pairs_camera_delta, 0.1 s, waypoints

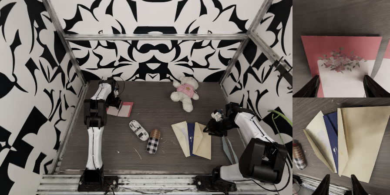R 357 200 852, -39 48 78, 88 46 16, 31. L -243 70 1075, -4 61 79, 98 16 -8, 69. Camera 904, 1 -62 -78

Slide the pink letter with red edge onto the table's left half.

R: position x=+0 y=+0 z=-1 rotation rx=-0.2 ry=-0.2 rz=+0.4 grip=+1 | L: position x=-55 y=+17 z=-14 rotation rx=-0.3 ry=-2.7 rz=+1.9 grip=+1
